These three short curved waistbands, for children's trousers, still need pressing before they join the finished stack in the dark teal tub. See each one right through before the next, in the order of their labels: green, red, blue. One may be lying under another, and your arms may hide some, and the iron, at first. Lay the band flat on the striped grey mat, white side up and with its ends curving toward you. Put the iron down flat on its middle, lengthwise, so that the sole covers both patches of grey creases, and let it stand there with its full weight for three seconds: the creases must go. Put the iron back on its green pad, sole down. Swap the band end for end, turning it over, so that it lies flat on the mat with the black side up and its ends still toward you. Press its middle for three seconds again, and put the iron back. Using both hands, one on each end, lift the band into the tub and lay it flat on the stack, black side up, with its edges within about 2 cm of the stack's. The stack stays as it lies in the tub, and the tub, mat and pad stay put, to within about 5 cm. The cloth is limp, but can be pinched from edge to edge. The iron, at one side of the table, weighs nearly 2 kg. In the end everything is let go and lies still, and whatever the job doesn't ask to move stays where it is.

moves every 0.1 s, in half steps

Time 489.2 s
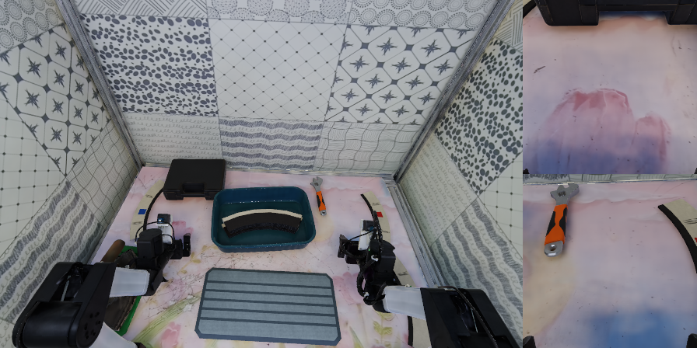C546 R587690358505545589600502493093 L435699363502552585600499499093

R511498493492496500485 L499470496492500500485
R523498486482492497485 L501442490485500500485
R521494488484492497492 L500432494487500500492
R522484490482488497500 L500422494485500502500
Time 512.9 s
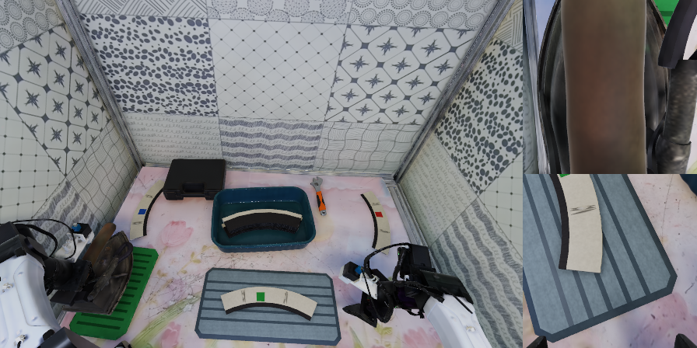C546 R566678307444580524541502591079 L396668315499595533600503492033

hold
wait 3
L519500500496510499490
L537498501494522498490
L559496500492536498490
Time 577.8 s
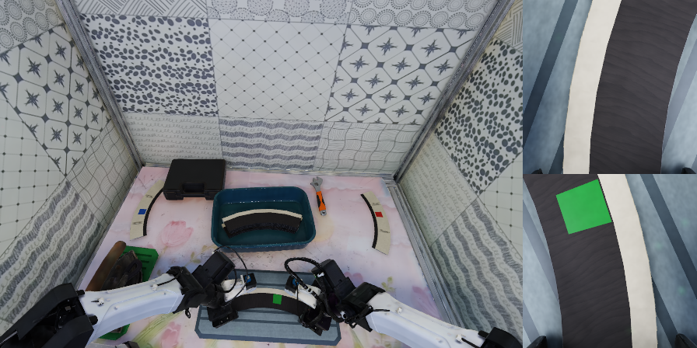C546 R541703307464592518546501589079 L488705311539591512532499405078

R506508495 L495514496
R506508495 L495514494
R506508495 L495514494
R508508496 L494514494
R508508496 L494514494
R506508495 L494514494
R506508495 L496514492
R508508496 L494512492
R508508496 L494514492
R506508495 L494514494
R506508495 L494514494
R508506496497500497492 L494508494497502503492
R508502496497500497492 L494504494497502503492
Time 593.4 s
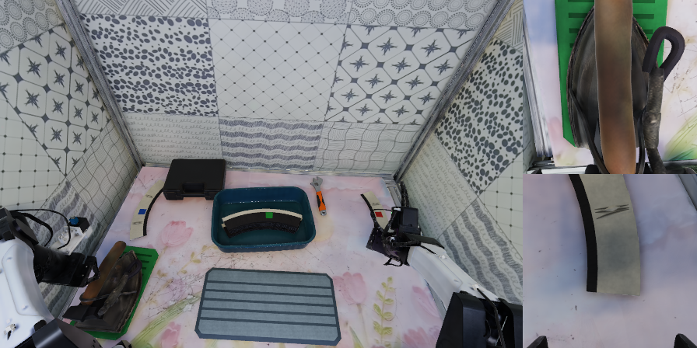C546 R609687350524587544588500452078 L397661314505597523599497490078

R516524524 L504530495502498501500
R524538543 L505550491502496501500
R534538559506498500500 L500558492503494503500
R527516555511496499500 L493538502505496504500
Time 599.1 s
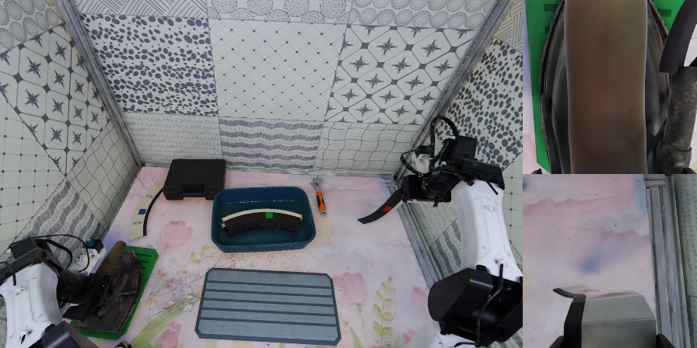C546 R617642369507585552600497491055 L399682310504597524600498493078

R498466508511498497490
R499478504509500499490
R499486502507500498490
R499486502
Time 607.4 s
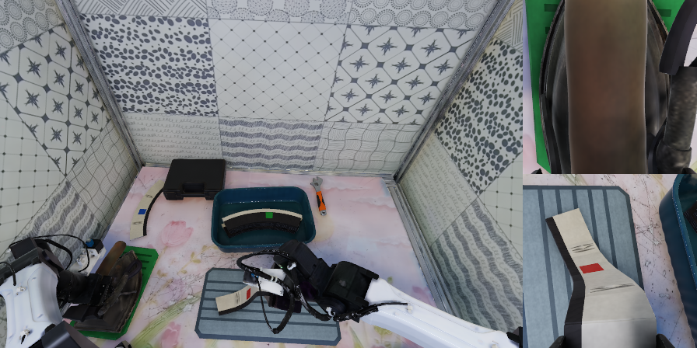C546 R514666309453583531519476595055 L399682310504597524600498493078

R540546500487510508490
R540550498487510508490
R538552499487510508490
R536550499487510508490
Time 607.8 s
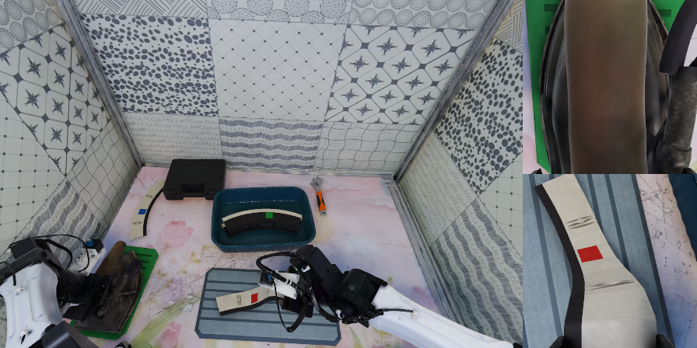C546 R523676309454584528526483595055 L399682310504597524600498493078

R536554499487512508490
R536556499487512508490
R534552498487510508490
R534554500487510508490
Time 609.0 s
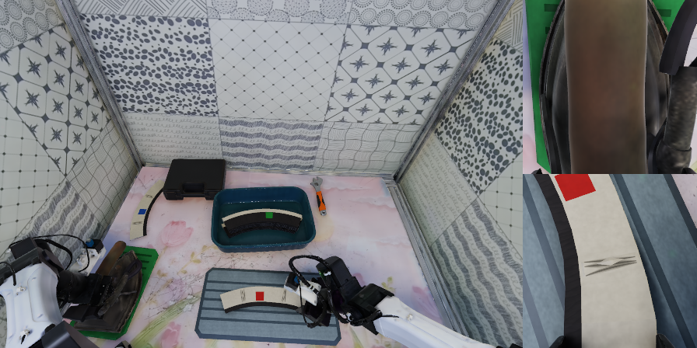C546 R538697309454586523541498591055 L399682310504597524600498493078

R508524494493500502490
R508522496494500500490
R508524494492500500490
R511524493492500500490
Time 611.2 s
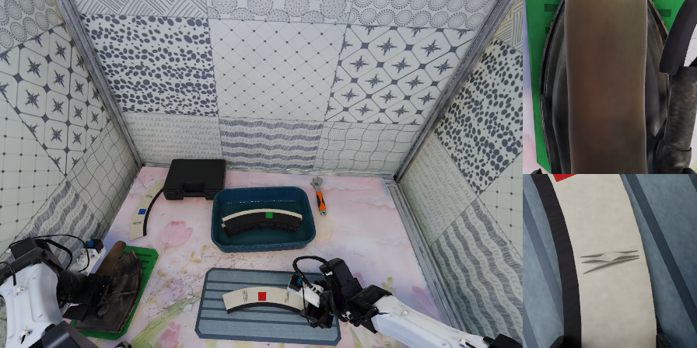C546 R540702309454587520542502591055 L399682310504597524600498493078

hold
R499498502502500501525 L500500500500500500460
R499498502501500503525 L500500500498502499460
R499498502501500503517 L498500499500502500460
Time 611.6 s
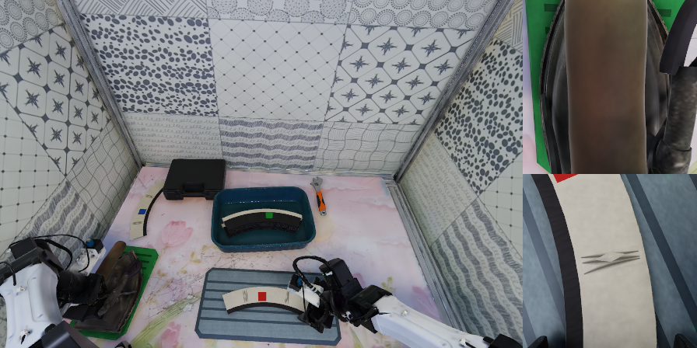C546 R540702308454587519542502591078 L399682310504597524600498493036

L498500499500502500461
R507470498 L498500499500502500468
R514442496 L498500499500502500468
R516440497 L498500499500502500468
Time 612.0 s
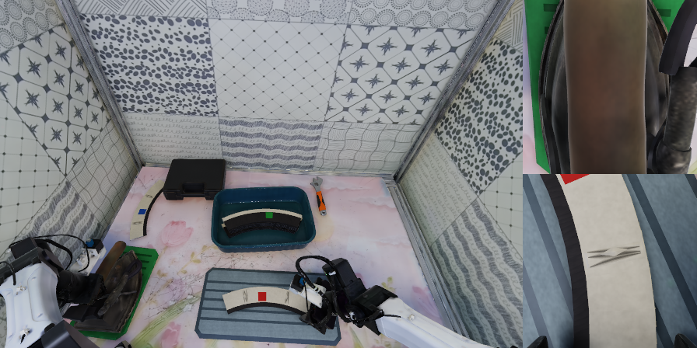C546 R541698308453586520542502591078 L399682310504597524600497493033

R530434499
R547442492499498502500
R543458488
R546458487499494504500
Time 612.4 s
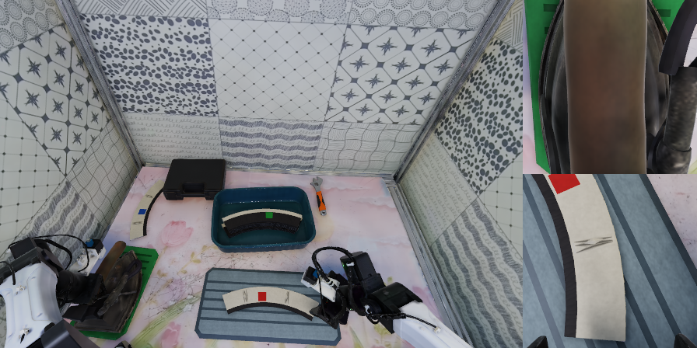C546 R548690309452585523545501589078 L399682310505597524600497493033

R553460485498492506500
R564454489500494506500 L496480505503502503490
R557452486504490508500 L495464511506502506490
R539460483502486507500 L492456512508502507490
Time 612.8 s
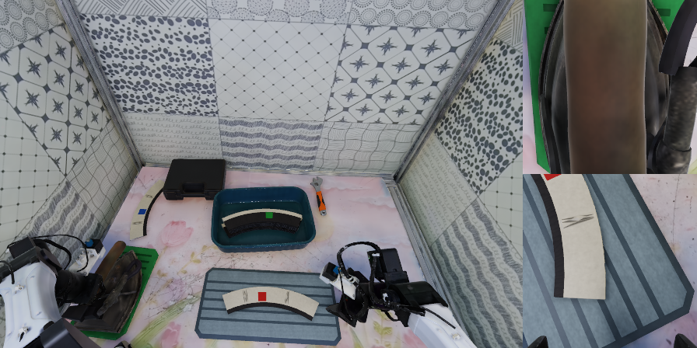C546 R558684309451583525548501588078 L399682310505597524600497492033

R527470481502486507500 L493442517512502508490
R518474483500486506500 L493432521516500509490
R515476486500488506500 L493426523518498510490
R511476491500490506500 L491422529522496511490
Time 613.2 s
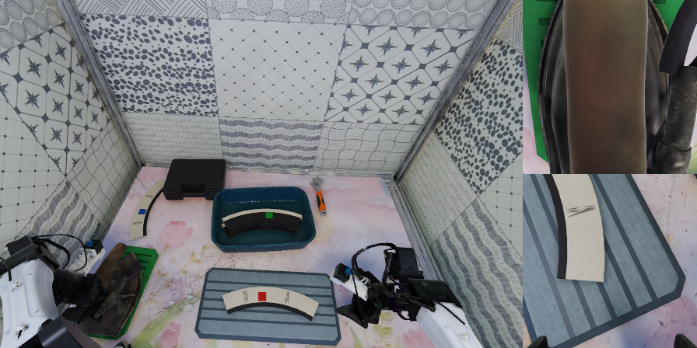C546 R563681308448582524545502590078 L399680308507598519599495490033

R509480492500492506500 L489422536526496512490
R506482494500494506500 L484420543531496516490
R506482494501494504500 L481416548533498516490
R508482496501496504500 L479414554536498518490
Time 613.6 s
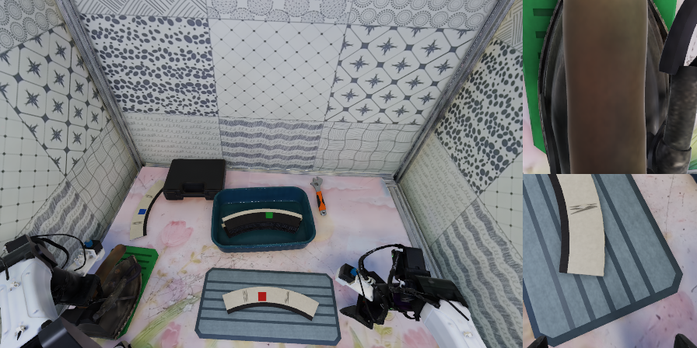C546 R565680307447581524543502590078 L400678307507598517599494490033

R508482496 L479414554536498518490
R503486497 L479420552536498518490
R499488497 L483426549535498515490
R496490499 L485430548533498515490
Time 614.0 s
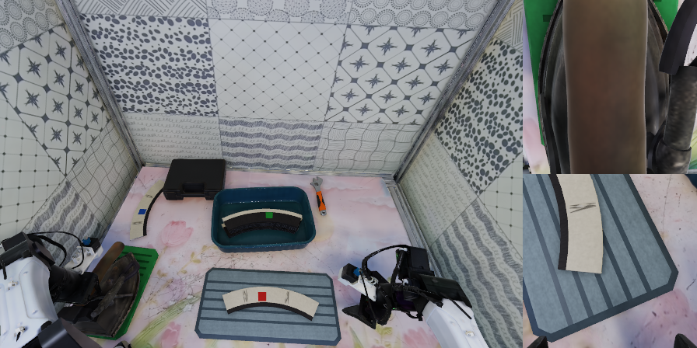C546 R566679307446581525543501590078 L399677308506598518599495490033

R498490499 L485430548533498515490
R497490501 L484430550535496515490
R497490501 L482430551535496515490
R498494499 L483432549535498515490
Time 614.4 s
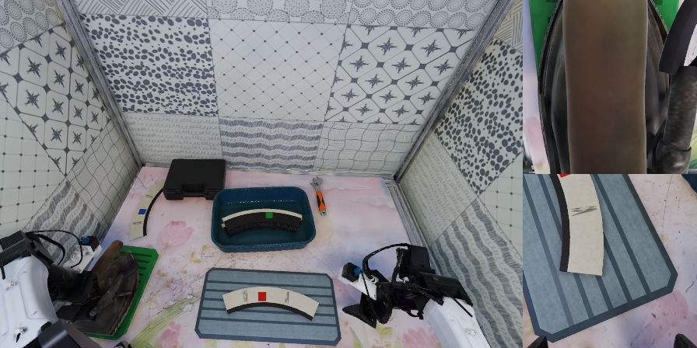C546 R566678307445580524542501591078 L399676308506598519599496491033

L488442544531498514490
L494458538527500508490
L495478528518500503490
L496494520510500501490
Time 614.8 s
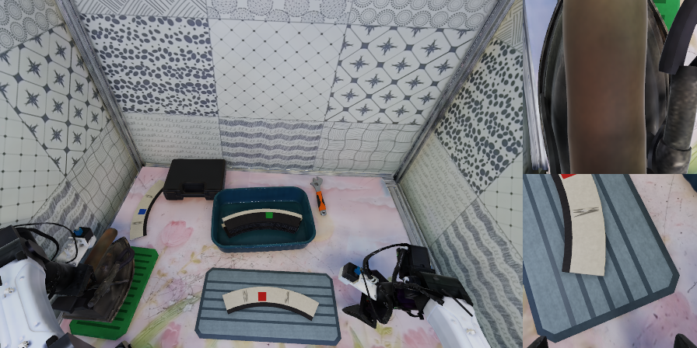C546 R566678307445580524542502591078 L398669312500595530600502492033

L494500513
L491500510
L491500510
L491500510
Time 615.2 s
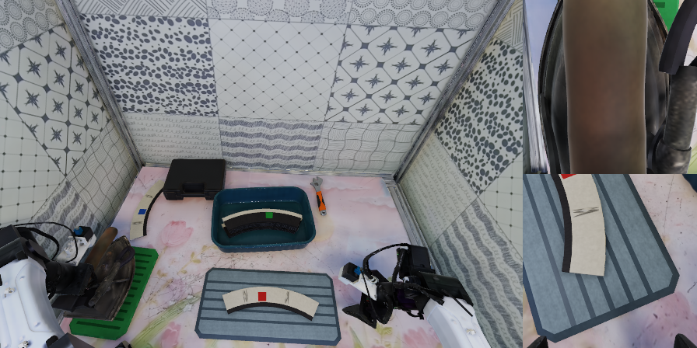C546 R566678307445580524542502591078 L398668313500595531600502492033

L491500508
L494502505
L497502501
hold
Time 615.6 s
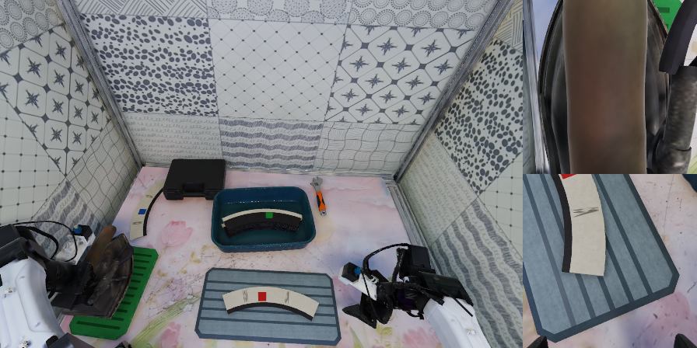C546 R566678307445580524542502591078 L397668314499595533600504493033

hold
L501504498
L501504498
L502504501
L502504501
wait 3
L519502500496512499490
L535500501494524498490
L558498501490538497490
L572496497489546496490
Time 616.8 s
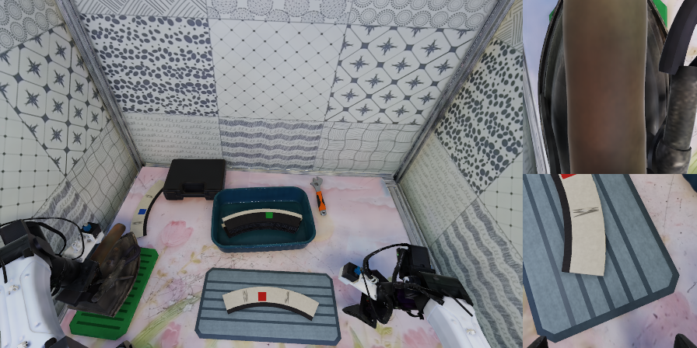C546 R566678307445580524542502591078 L401668316502595532598504480033

L583494490485550495490
L587490483483550495490
L586486479483550495490
L582482478482550497490
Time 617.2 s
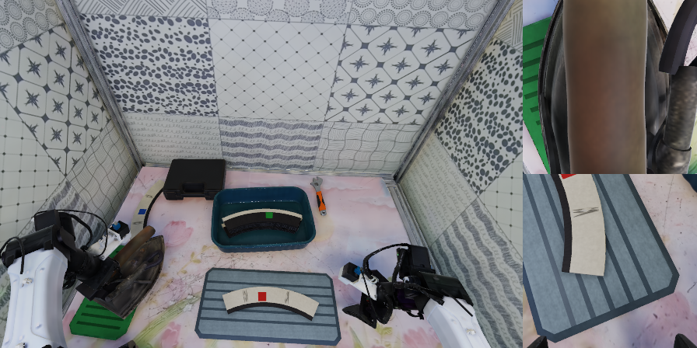C546 R566678307445580524542502591078 L414669318512596525589501454033

L579478476484550497490
L577478476482550497490
L574482473480550498490
L573486468478548497490
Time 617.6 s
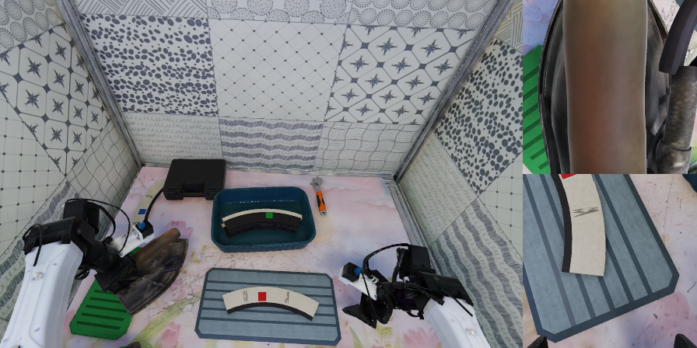C546 R566678307445580524542502591078 L426666320519596520573500431033

L572492464473548498490
L569494459471548497490
L573494456473544500490
L575492454477540501490
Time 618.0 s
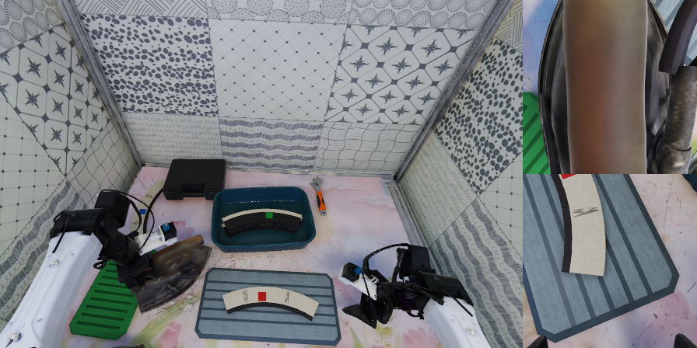C546 R566678307445580524542502591078 L438666321523597512552498415033

L578492451478538504490
L578494453479534506490
L573498454481530507490
L568500456482528509490
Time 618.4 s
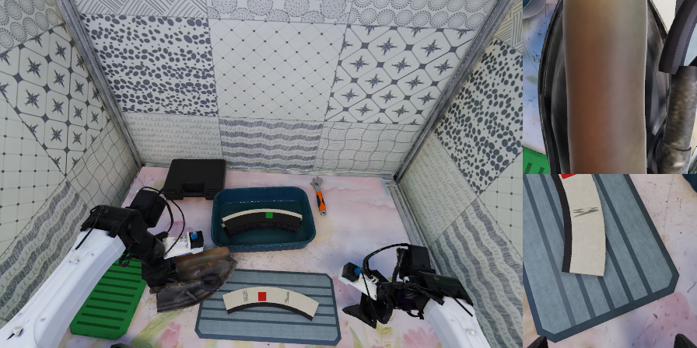C546 R566678307445580524542502591078 L452665319526596506532497405033

L563500461484528512490
L563500467488528513490
L560500475491526514490
L559500479494522513490
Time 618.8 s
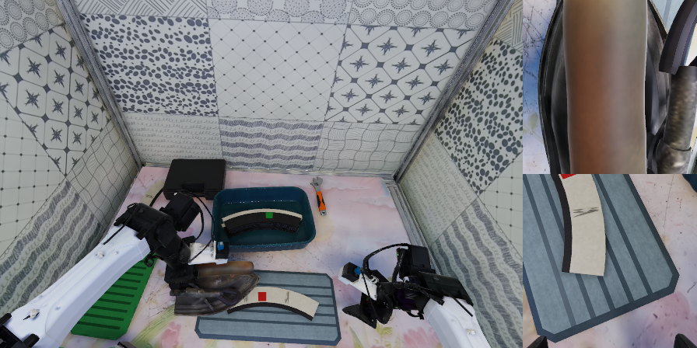C546 R566678307445580524542502591078 L469666316526596498510495401033

L558500483496514513490
L555500486498506514490
L556500488498502512490
L555500492500500513490
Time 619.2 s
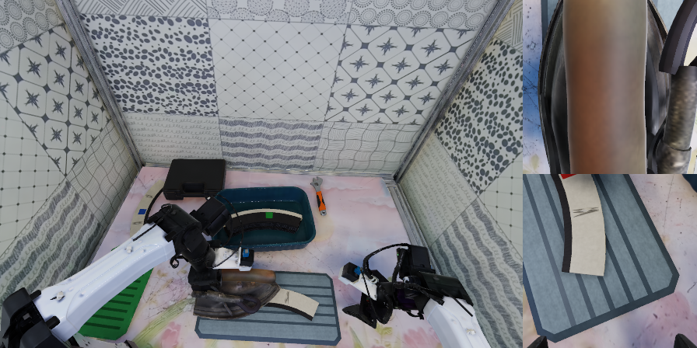C546 R566678307445580524542502591078 L481668314526596495501495400033

L558500497502500513490
L558500501505500512490
L555498505505498510490
L552496508508498509490
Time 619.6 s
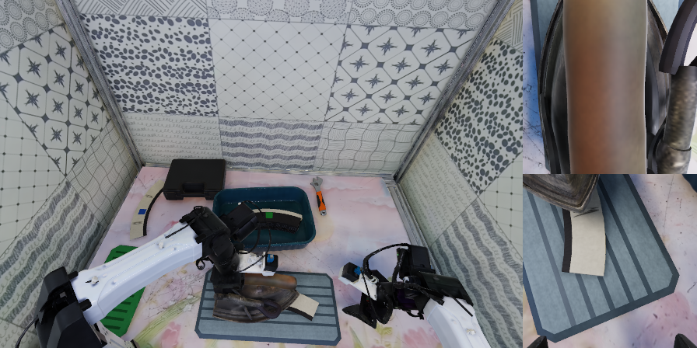C546 R566678307445580524542502591078 L495670313525597493496494400033

L539510508507498511490
L529526509509498511490
L508542509509496511490
L489550509509494511490
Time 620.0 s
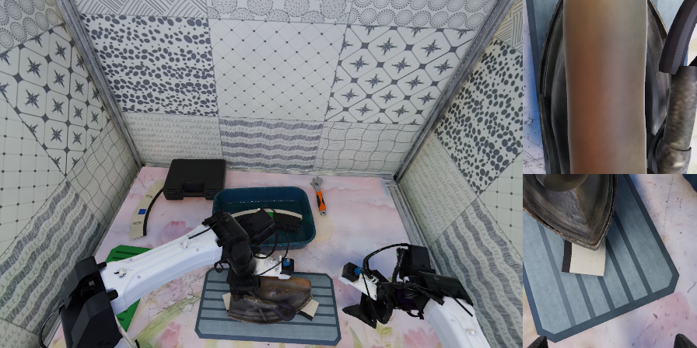C546 R566678307445580524542502591078 L505674314526596493494495400033

L475552507507494513490
L467540504506494514490
L468532502506494514490
L471528506507496513490
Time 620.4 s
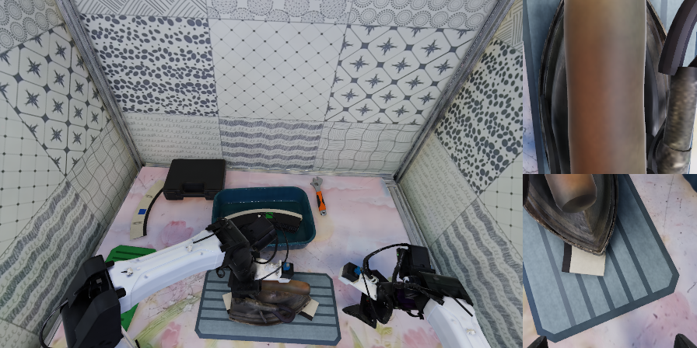C546 R566678307445580524542502591078 L505681314527596494495496400033

L471532506507496513490
L467536504506496514490
L468542502505496516490
L468548502505496516490
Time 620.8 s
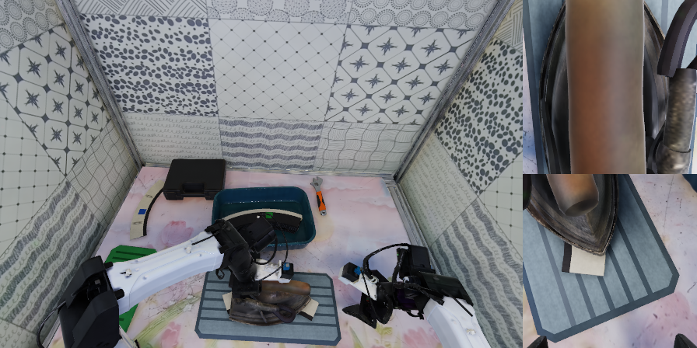C546 R566678307445580524542502591078 L506681314528596495495496400033

L467552504505496518490
L467558504505496518490
L467558506504496520490
L467558506504496520490
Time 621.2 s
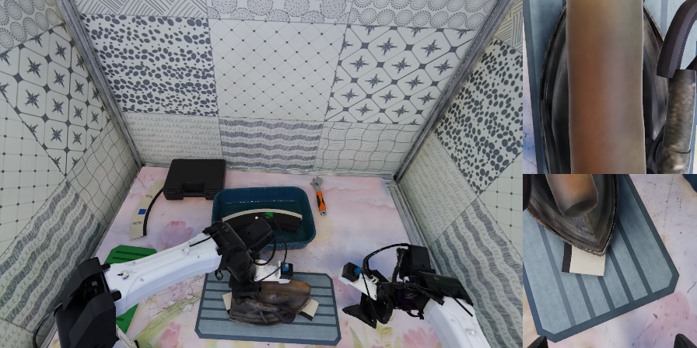C546 R566678307445580524542502591078 L506681314530595496495497400033

L465556506504496522490
L465558506504496522490
L465556506504496522490
L465556506504496522490
L467556506503496524490
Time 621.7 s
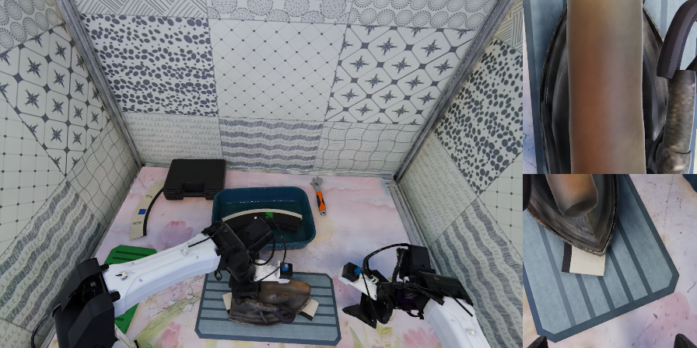C546 R566678307445580524542502591078 L506681314531595496495497400033

L465556506503496524490
L465556506503496524490
L465556506503496524490
L464556508503496524490
L464556508503496524490
L465556506503496524490
L500500500500500500490
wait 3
L497502501500500500540
L497502501500500500540
L494504498501500504536
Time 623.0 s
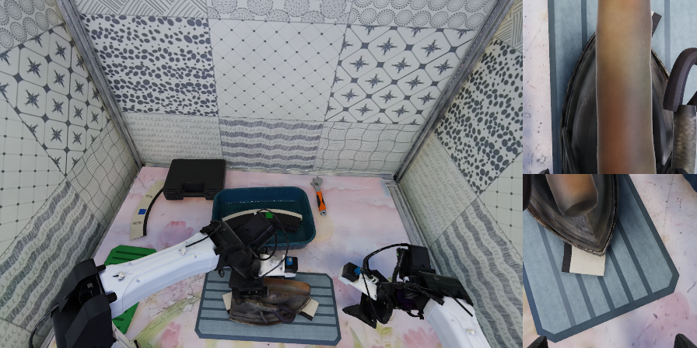C546 R566678307445580524542502591078 L513676317544590500494503400071

L453532481492498527506
L436554471486496538500
L433556473486496538500
L438554472487496536500
